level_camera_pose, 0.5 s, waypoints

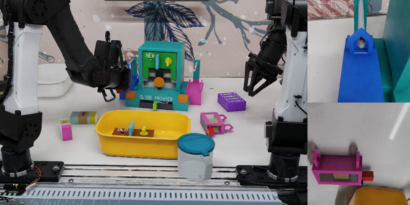R 268 334 929, -42 91 -4, 10 1 -99, 36. L -108 366 1118, 18 33 93, 98 -1 -19, 34. Camera 467, 0 37 93, 100 0 0
R567583482458591496510501401036 L473592530518533593598499481034

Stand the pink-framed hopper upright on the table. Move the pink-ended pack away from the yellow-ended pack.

L474591532519533592598500480020
